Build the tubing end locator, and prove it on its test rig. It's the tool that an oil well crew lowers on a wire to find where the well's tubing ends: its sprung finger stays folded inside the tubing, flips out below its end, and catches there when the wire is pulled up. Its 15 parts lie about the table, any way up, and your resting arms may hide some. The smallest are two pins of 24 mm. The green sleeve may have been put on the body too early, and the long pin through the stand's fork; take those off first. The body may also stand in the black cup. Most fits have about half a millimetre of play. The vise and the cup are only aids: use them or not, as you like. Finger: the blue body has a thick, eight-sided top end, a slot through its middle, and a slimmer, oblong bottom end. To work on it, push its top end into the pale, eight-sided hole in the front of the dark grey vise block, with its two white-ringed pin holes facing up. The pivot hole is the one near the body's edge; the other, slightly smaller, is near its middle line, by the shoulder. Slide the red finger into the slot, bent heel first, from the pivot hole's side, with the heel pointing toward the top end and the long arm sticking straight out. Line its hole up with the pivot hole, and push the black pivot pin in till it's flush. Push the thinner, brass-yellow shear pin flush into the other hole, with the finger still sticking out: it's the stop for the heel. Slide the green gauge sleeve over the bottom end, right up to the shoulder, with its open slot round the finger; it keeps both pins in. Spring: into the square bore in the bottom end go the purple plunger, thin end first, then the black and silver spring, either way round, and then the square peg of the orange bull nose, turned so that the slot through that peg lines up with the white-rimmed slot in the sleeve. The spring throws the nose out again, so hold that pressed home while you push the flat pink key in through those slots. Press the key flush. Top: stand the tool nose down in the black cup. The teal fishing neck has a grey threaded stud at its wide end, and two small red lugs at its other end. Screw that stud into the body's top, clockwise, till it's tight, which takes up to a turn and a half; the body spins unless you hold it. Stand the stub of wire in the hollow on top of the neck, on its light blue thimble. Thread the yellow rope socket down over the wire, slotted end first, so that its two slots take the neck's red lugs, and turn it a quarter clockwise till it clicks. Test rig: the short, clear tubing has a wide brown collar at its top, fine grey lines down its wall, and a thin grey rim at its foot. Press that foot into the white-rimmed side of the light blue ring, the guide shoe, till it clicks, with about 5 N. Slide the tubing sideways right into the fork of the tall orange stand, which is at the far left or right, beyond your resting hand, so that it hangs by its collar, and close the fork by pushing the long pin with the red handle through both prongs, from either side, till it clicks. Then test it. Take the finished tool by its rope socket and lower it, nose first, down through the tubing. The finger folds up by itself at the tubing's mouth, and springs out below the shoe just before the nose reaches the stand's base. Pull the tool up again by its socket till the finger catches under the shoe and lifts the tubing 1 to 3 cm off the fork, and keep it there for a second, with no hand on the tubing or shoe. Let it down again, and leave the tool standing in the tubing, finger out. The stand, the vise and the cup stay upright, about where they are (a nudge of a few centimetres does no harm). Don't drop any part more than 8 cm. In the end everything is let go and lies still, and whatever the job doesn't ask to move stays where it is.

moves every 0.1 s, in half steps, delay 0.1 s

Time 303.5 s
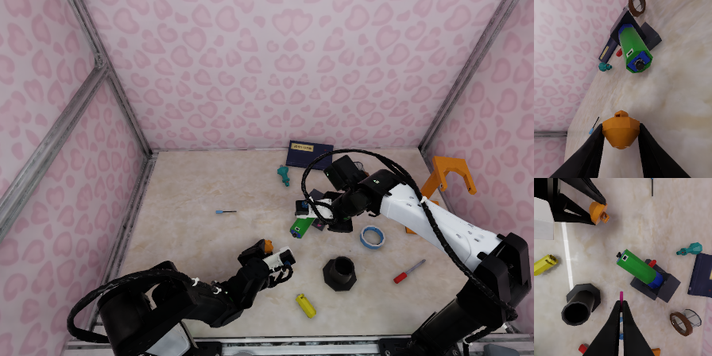C551 R538679352466591523502476597004 L496698343524539589545576454043

R487500549534502443497 L550454514521504476490
R488496547534502443497 L545458512519502475490
R485494548534500443497 L543458511517502474490
R485492548535500441497 L541460510515502474490
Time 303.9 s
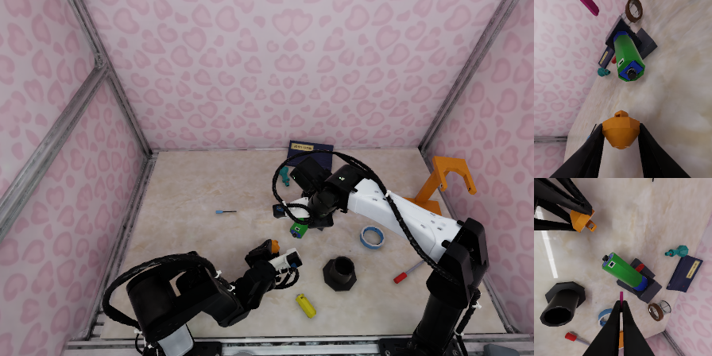C551 R530679359489593535489464593004 L501701344526536590544579456043

R486492544535498441497 L537460509514502476490
R504492532528502453497 L533456509512502475490
R520490521520504467497 L533456509512502475490
R531488515515506478497 L534460507512502477490
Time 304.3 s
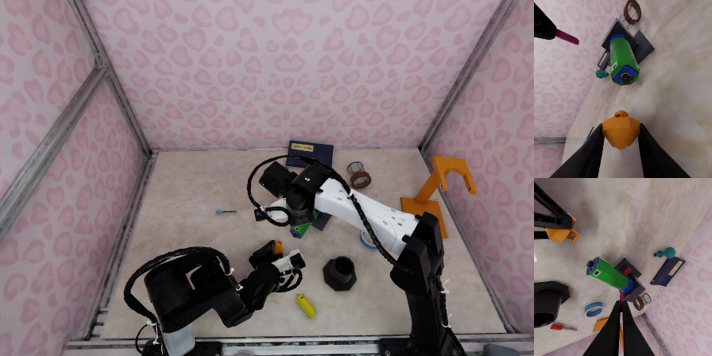C551 R524680364506589545477458588004 L504702345526534590544579457043

R526484515514504486497 L538468507512502477490
R518488514513504490497 L538472507509502478490
R516488513513504490497 L538470507510502476490
R515490510510504491497 L536466508510500476490
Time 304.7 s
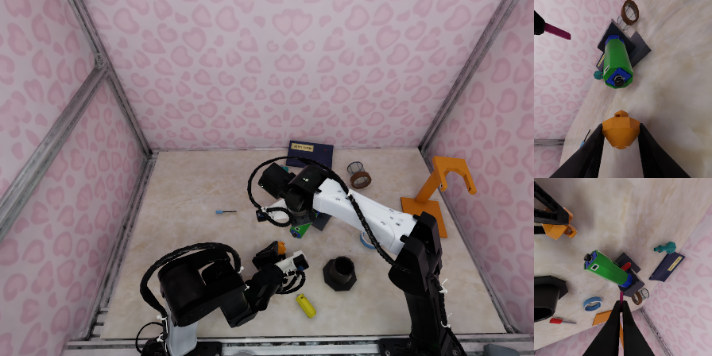C551 R526679365511588547476456587004 L506705345526534590544579458043

R510492506507502494497 L534464507510500476490
R505496504 L532462511511500474490
L530458516511500474490
L529458518511500474490
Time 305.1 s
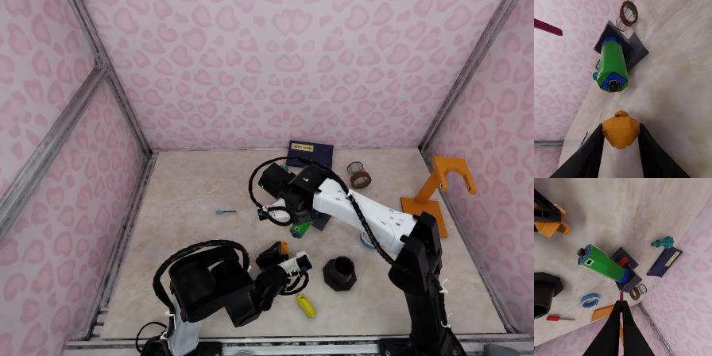C551 R528678366514585550476454585004 L508706346526533591544580458043

L529456518509500473490
L524456514508500475490
L521458511507500477490
L519460508507500477490
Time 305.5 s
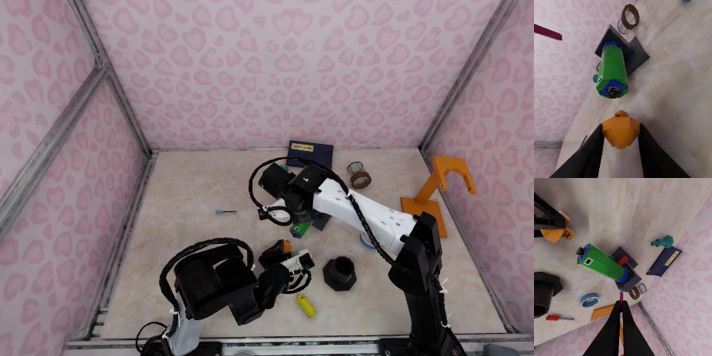C551 R528678366515585550476454585004 L510706347527531591545579459043

L517462507506500479490
L517462507506500479490
L517462507506500479490
L515464506506500481490
L511470505506502485490
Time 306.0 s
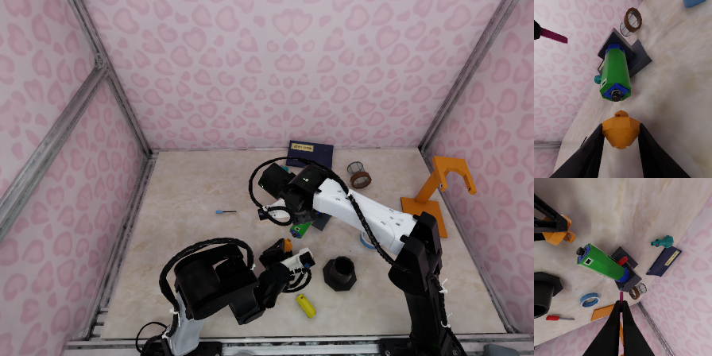C551 R528678366515585550476454585004 L511705347527530591548578460043

L507478503505502489490
L506484500503502493490
L505490498
L503496497
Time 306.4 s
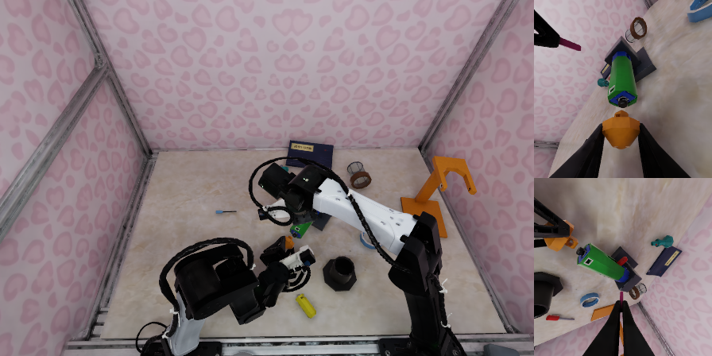C551 R528678366515585550476454585004 L512702348528526592553576462043

hold
hold
hold
hold
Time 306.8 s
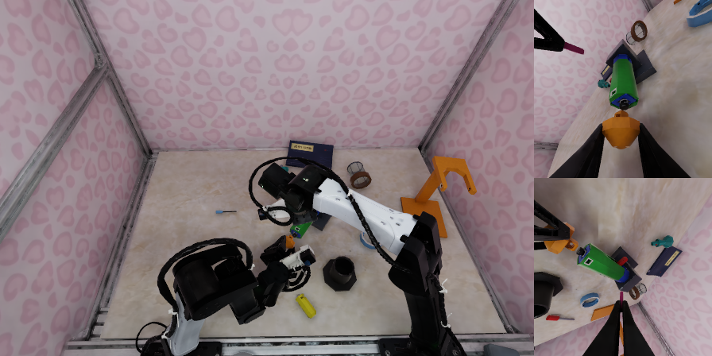C551 R528678366515585550476454585004 L512701348529525592553576462043

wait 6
L500502500
L504502500
L506502500
L508502501
L509502504
L511502505500500500490
L510502506
L510504506
L510506508
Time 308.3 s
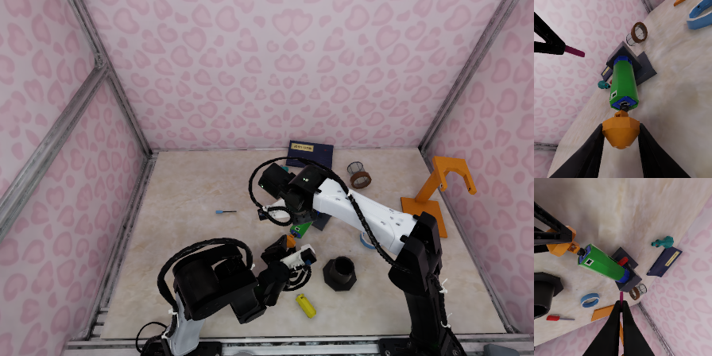C551 R528678366514585550476454585004 L513701348530525592554575462043

L510508508
L509510506
L509512506
L507514503
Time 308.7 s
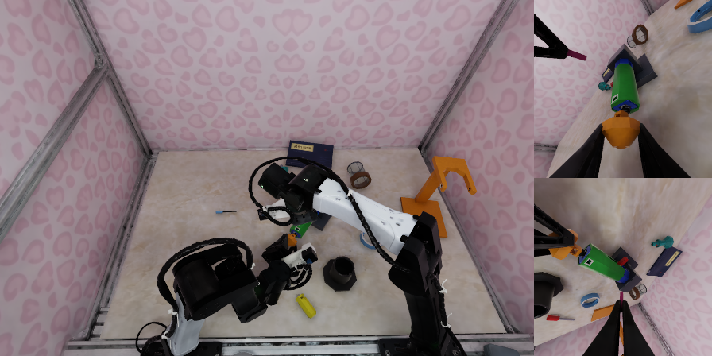C551 R528678366514585550476454585004 L514700349530524592555575463043

L507514503
L506514502
L506514502
L504514502
L502514501
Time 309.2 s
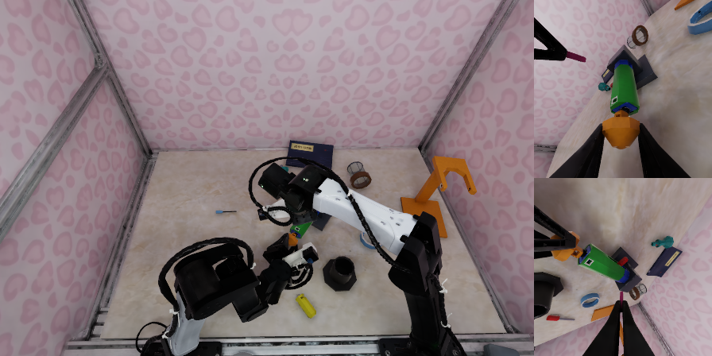C551 R528678366514585550476454585004 L515700349530524592555575463043

L500508500
L500504500
hold
hold
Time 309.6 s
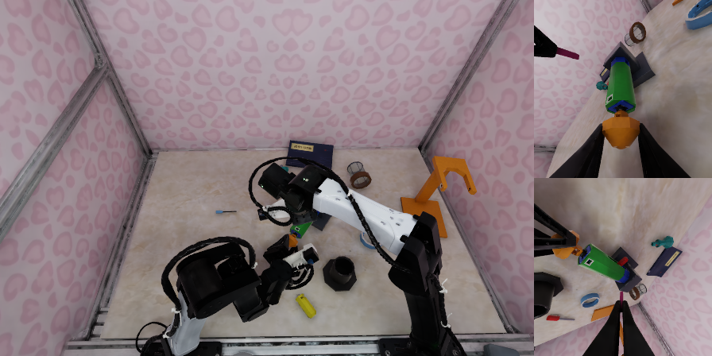C551 R528678366514585550476454585004 L515702349530526592553575462043

hold
L501498503
L502498505503498499490
L504498506
L504498506
L501496507
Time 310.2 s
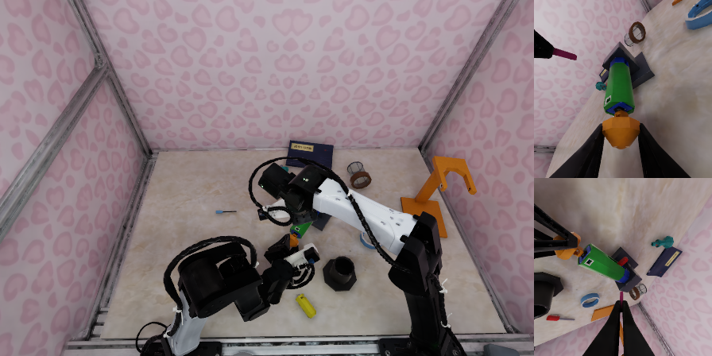C551 R528678366514585550476454585004 L515702350530526592553575462043

L503494508
L503494508
L503494508
L501494507
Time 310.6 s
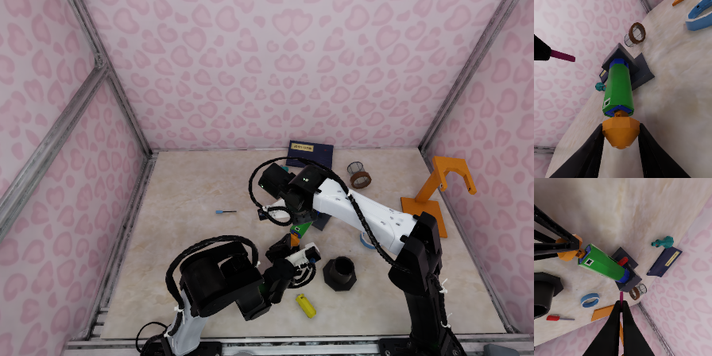C551 R528678366514585550476454585004 L516702350530525592553575462043

L501494507
L501494507
L501494507
L501494507
L501494507
L501494507
L501494507
L501494507
L501494507
L501494507
L501494507
L501496507
L500494506
L498494504
L498494504
L497494503
L497494503
L497492503
L497494503
L497494503
L497494503
L497494503
L497494503
L497494503
L497494503
L497494503
L497494503
L497494503
L497494503
L495492502
L495492502
L492490503502498496490
L492488503
L492488503
L492488503
L492488503
L492488503
L492488503
L492488503
L492488503
L492488503
L492488503
L492488503
L492488503
L492488503
L492488503
L492490503
L492490503
L494490504
L494490504
L494490504
L494490504
L494490504
L494490504
L494490504
L494490504
L494490504
L494490504
L494490504
L494490504
L494490504
L494490504
L494490504
L492492503
L491492501
L490492498
L489494495501498498490
L489494495
L491494496
L491494496
L491494496
L491494494
L494494493
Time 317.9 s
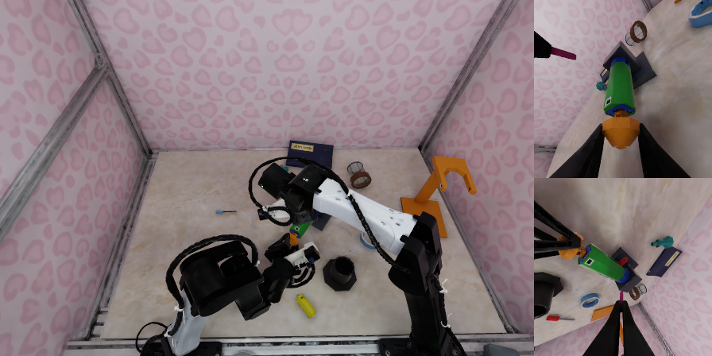C551 R528678366514585550476454585004 L515702351529525592553576463043

L498496495
L500498496
L502500496
hold
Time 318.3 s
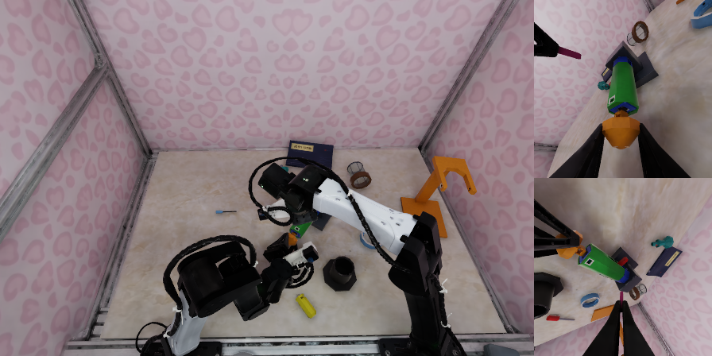C551 R528678366514585550476454585004 L515701350529524593554576463043

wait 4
L502502501
L504502502
L506500502
L507500503
L509500504
L509500506
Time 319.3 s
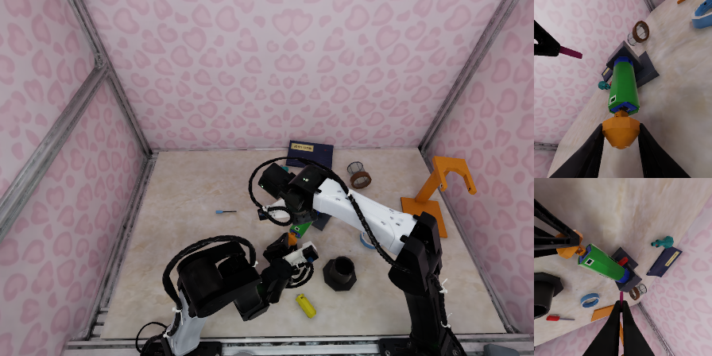C551 R528678366514585550476454585004 L514701350528524593554576463043

L510498508
L513498510
L515498510501500498490
L515498510
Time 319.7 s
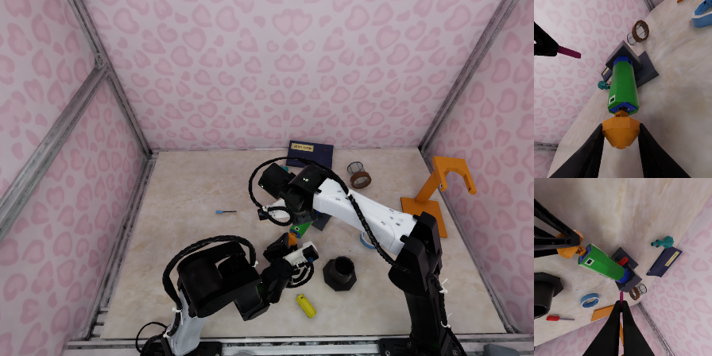C551 R528678366514585550476454585004 L514701350528525593554576463043

L511502509
L510504508
L510504506
L510504506
L510504506
L510504506
L511504505
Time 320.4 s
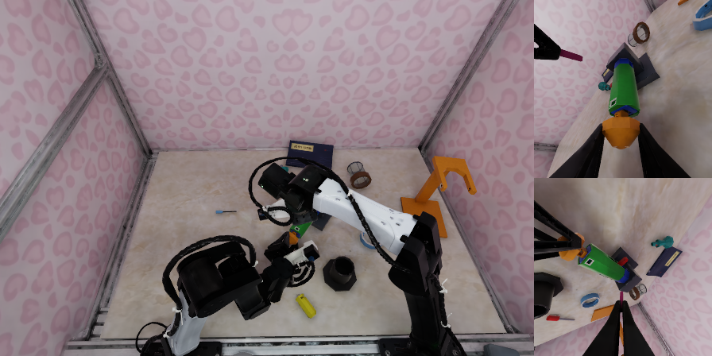C551 R528678366514585550476454585004 L515701351528524593555575464043

L511504505
L511504505
L511504505
L511504505
L511504505
L511504505
L511504505
L509506504
L510506502
L508508501
L508508501
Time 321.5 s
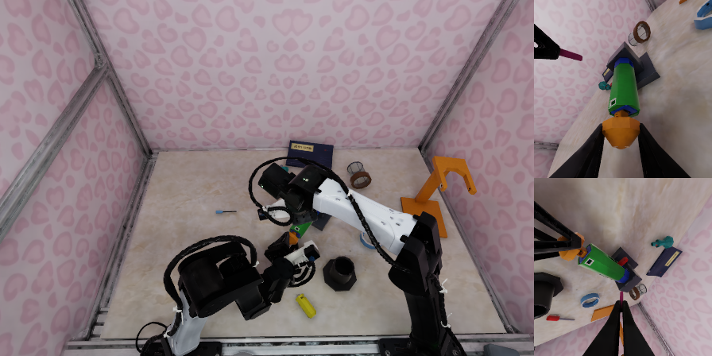C551 R528678366514585550476454585004 L515701351528524593555576464043

L509508499499504502490
L505506498
L503508497
L503508499
L503508499
L503506497
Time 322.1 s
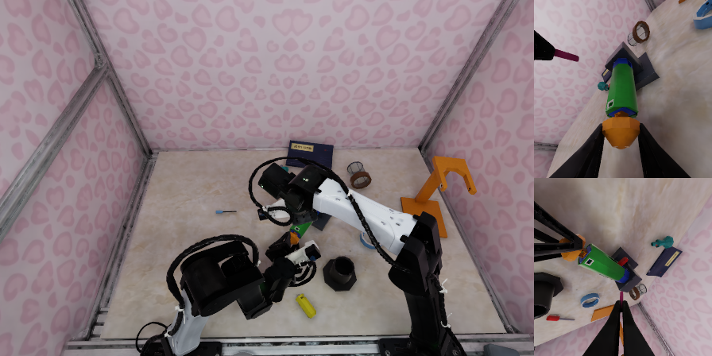C551 R528678366514585550476454585004 L516701351528524593555576464043

L502506496
L502506496
L501506498
L501506498
L501506498
L499506497
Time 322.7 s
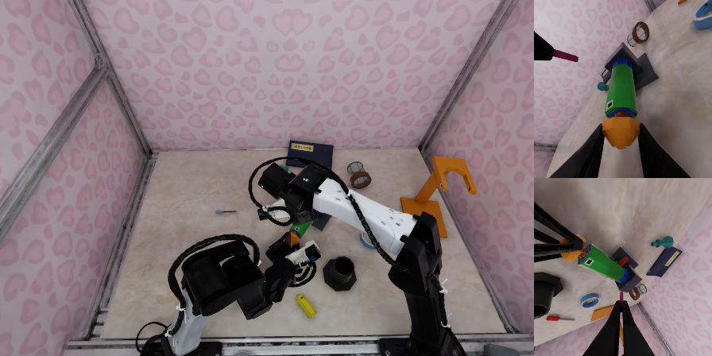C551 R528678366514585550476454585004 L516702351528524593555575464043

L499504497
L499504497
L497504497
L499504497
L500504500
L501502503
L503502503
L504502506500500500490
L506502507
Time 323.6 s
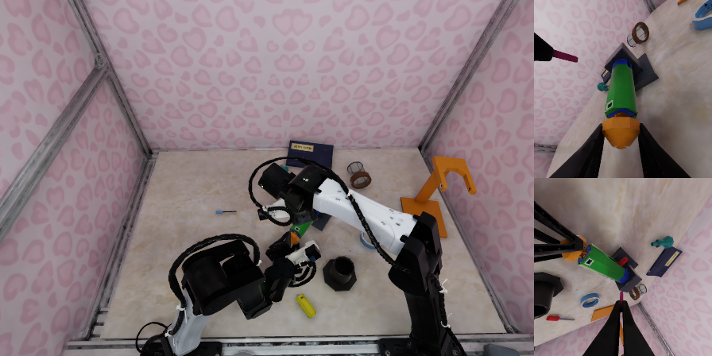C551 R528678366514585550476454585004 L516702352529524593555576464043

L507502509
L509502510
L509502510500498500490
L509502510
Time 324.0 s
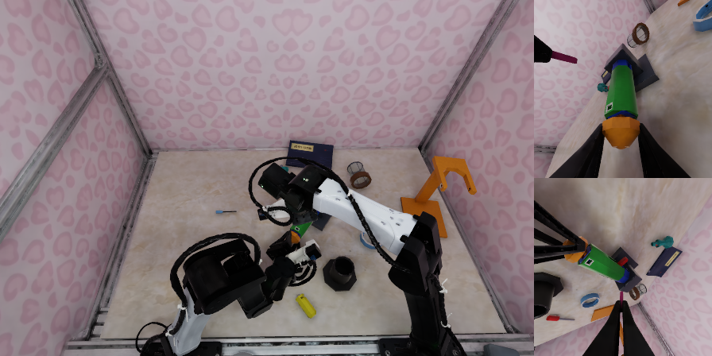C551 R528678366514585550476454585004 L517702352529523593555575464043

L507502509
L505502509
L504502506
L504502506
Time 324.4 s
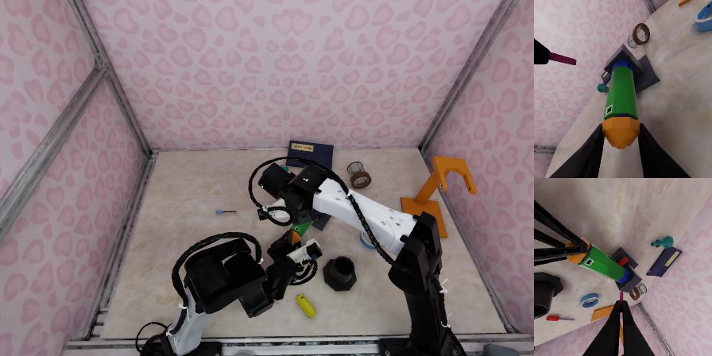C551 R528678366514585550476454585004 L517702353529523593555575464043

L504502506
L504502506
L504502506
L503502503
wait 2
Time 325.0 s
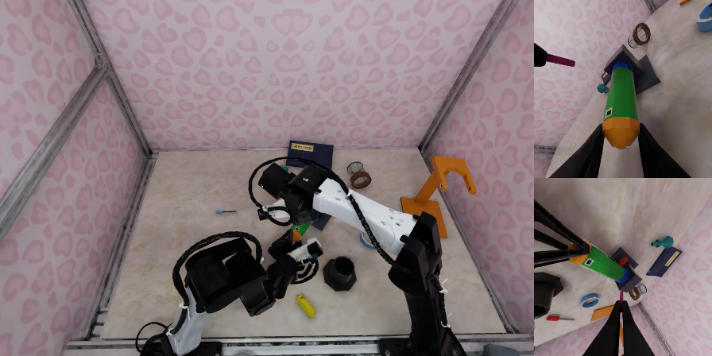C551 R528678366514585550476454585004 L518702354528523593555576465044

hold
R501502498494512509497
R500504496490524520497
R500506494485534526497
R501512492479540530497
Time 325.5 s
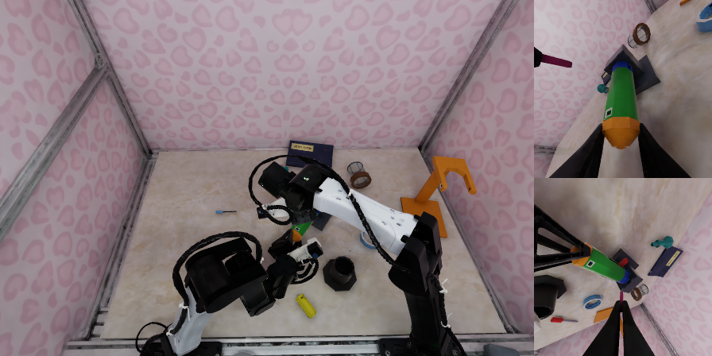C551 R527677366513586549479454586004 L518702354528523593555576465044

R504518491476544531497
R503526488475546531497
R500528485473546530497
R495526485472546532497
